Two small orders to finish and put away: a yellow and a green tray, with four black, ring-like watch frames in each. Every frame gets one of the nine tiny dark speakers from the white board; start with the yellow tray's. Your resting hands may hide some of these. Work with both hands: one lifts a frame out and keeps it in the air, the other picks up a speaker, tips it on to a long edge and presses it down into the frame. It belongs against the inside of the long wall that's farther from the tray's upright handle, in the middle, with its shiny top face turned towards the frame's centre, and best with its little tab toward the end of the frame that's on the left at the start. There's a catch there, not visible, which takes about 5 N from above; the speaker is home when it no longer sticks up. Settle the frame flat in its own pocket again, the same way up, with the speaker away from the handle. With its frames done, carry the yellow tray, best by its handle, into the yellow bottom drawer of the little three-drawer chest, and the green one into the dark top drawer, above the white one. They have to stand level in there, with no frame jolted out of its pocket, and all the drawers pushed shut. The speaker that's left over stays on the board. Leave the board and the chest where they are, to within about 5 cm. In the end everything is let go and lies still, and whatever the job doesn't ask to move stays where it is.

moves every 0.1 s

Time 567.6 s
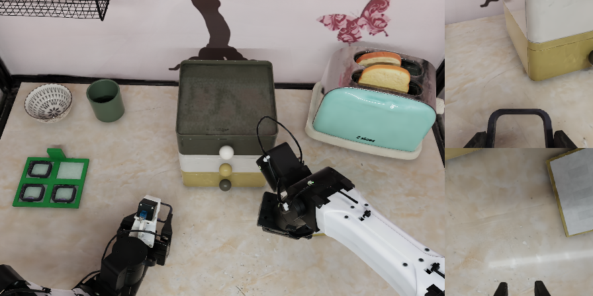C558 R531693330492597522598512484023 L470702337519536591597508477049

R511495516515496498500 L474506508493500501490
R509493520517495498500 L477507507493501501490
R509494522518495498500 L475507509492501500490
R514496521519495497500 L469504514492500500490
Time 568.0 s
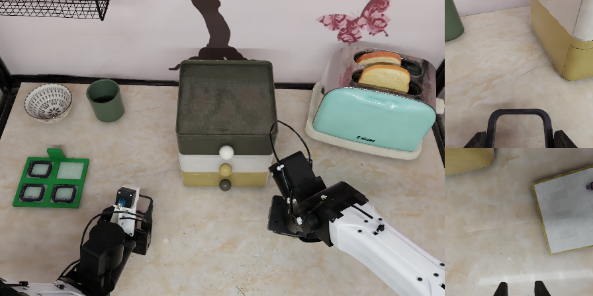C558 R536694332494594534599511489023 L459703341514541590598507482049

R509494519516496498500 L477500512494500499490
R509493521517496498506 L481498513495501499490
R510493523519495498506 L479499514494501499490
R515495523520495497500 L471498518494500499490
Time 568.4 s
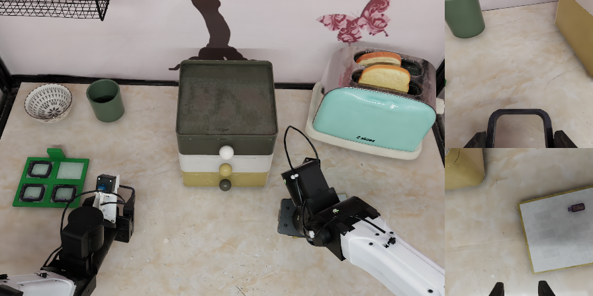C558 R541695335496589545599508494028 L449702347510543590599505486049

R509492521517496498500 L477498514495500499490
R508490523518495499500 L480499512494501499490
R509489525520494499500 L478501513493501498490
R515492524521494498500 L471499518493500498490
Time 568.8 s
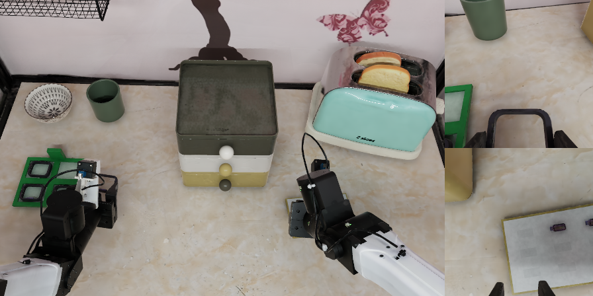C558 R547697337497583556600505499028 L439699352506545589600504491049

R508490522518495498500 L476501513494500498490
R506488524519495499505 L479505511493501498490
R507486526521494499505 L478511511491501498490
R513489525522494498500 L471509516490500498490
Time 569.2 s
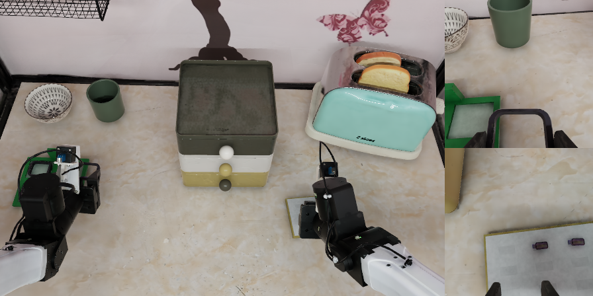C558 R553699340497575566600501503033 L429697358503546589600503495049

R507487522518495499500 L476508512492500498490
R503487523519494500500 L478508511492500497490
R501487523519494500500 L480512510491500497490
R503494520518494500500 L478512512491499497490
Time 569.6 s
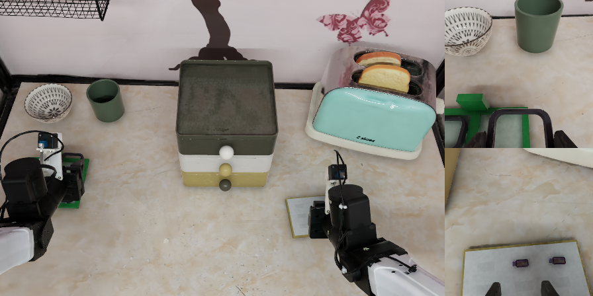C558 R557699343498566575600497505033 L420697363499549587600502500049

R499494517514495500500 L484510508492499497490
R495498516511495501500 L492517504493501498490
R493500514509496502500 L497522502494503498490
R494505512506497503500 L496525502495503498490
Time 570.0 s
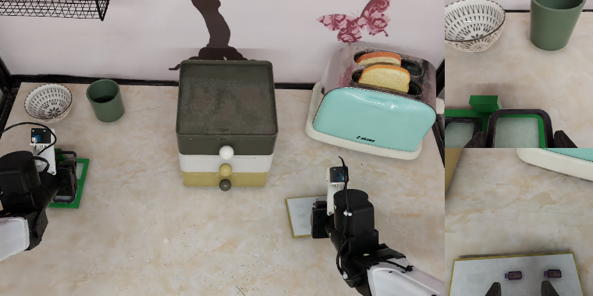C558 R559701346497561579600495507033 L416700365498553585600501501049

R494506509505497503500 L496520503497502498490
R494504509505497503500 L498512505499502498490
R493503508505497503500 L501508505500503498490
R493504507504498503500 L501508504500503498490
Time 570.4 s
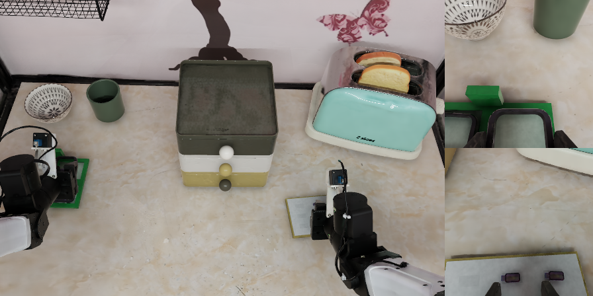C558 R559704346497561579600495507033 L415705365499555584600501501049

R493505507504498502500 L501509504
R493505506504498502500 L501510504
R493503506503498503500 L501509503
R493499505503498503500 L501506502
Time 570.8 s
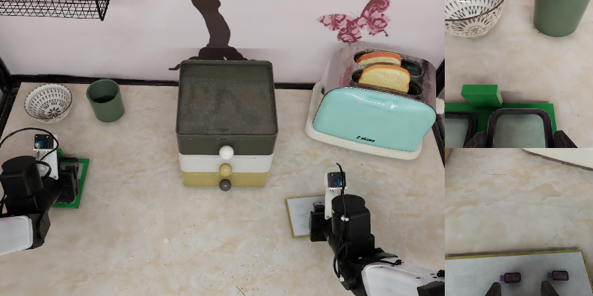C558 R559707346497561579600495507033 L415707366499554584600501501049

R493497506504498503500 L501503501
R493497506504498503500 L501503501
R493497505503498503500 L501504500
R493499504502498502500 L501504500
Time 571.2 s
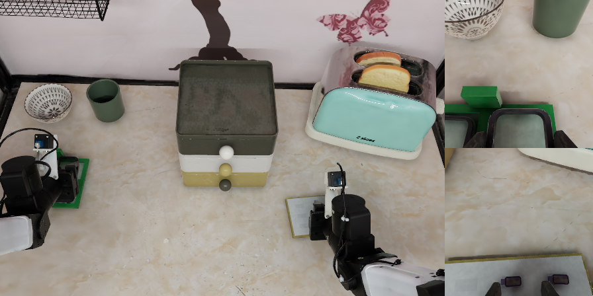C558 R559706347497559580600496508033 L415707366500554584600500500049

R494499503502498502500 L501504500
R495498503 L501503501
R497498502 L501502501
R498499501
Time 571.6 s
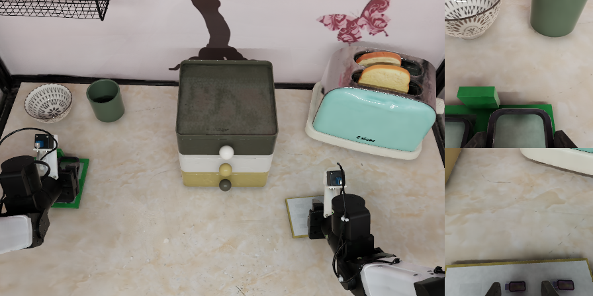C558 R558706348495558581600497509033 L415707367501554584600499499049

hold
L499502499
L499502499
hold
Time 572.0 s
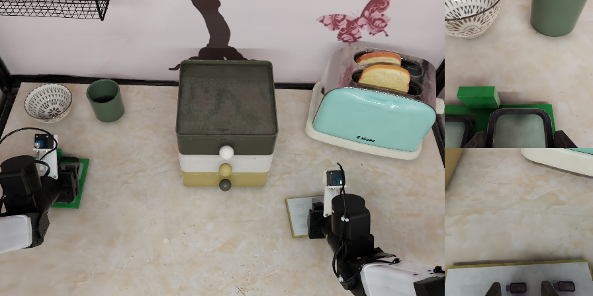C558 R558706348494558582600497509033 L415707367501554584600499499049

hold
hold
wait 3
R500503500 L500503500
R499506501 L499506500
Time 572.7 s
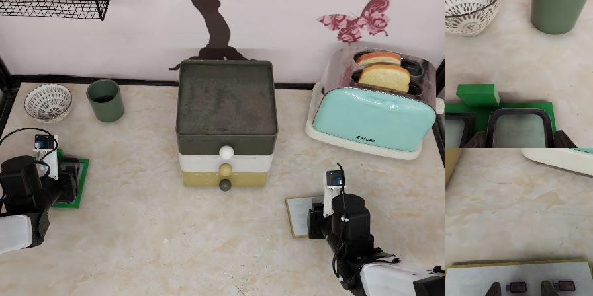C558 R558707348495558581600497509033 L415708366501555583600499499049

R498507502 L499509501
R498506503 L499508502
R498501504 L499502502
R497500504 L499499503503500501490
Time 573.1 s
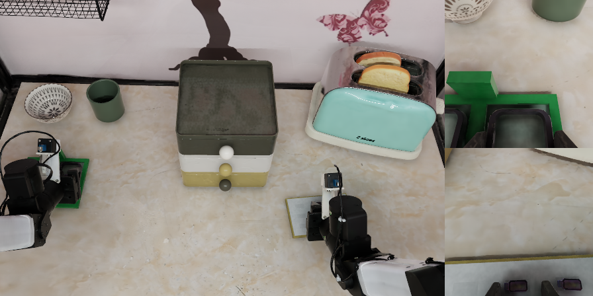C558 R558710348495559580600497509033 L415712366502557582600499499049

R497501504 L499499503503500501490
R497502504 L499501502503500501490
R498502503 L499502501
R498500502 L499501501
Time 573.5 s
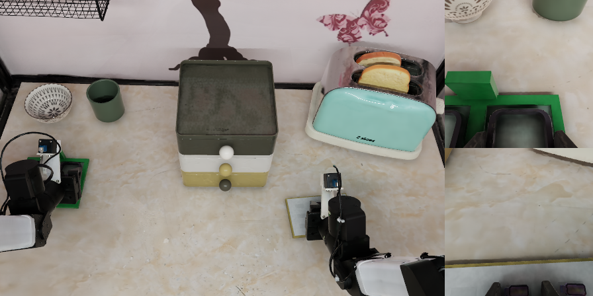C558 R557711349495558581600497509033 L415713366501556583600499499049

R498500501 L500501501
hold
hold
hold
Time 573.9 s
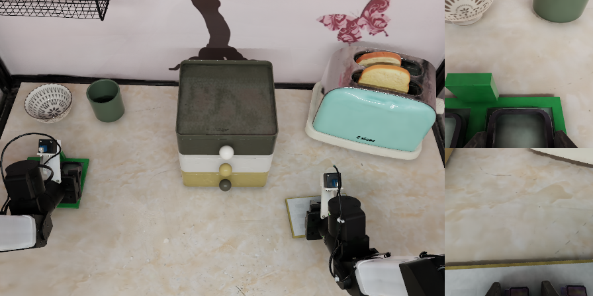C558 R557711349495558581600497509033 L415713367501555583600499499049

hold
hold
L500502498
L500503497
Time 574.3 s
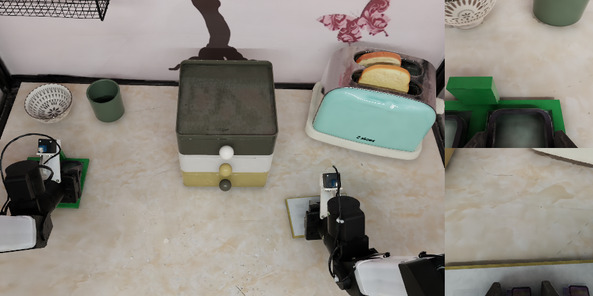C558 R557711349494558581600497509033 L415713367501554584600499499049

L500502498
L500501498
hold
hold
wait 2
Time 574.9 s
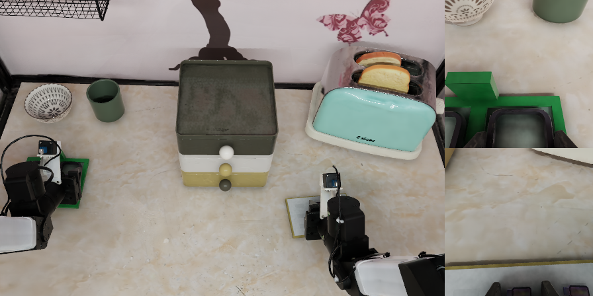C558 R557711349494558581600497509033 L415713367501554584600499499049

R500500500500500500485 L500500500500499500514
R500501500500500500485
R500501500500500500483 L500500500500500500511
R500501500500500500491
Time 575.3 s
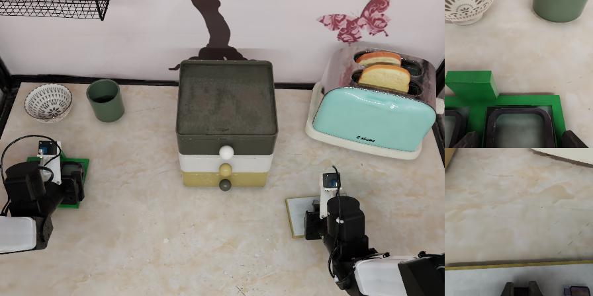C558 R557711349494558581600497509013 L415714366501555584600499499061

R501501500500500500494 L500497500
R501501499500500500495 L500494500
R501497499 L499491500
R501494499 L499487499
